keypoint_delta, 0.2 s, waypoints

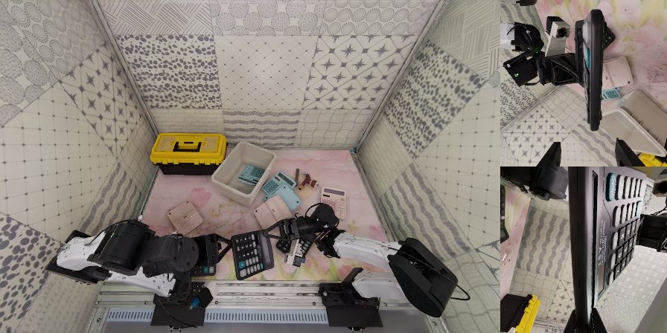R 56 652 253, -98 -4 -20, 11 -93 -34, 10. L -75 549 179, 66 65 38, -73 67 13, 46. Camera 883, 0 77 64, 100 0 0

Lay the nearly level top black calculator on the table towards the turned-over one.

R500500500501492497499510504 L506525501506491506498495506
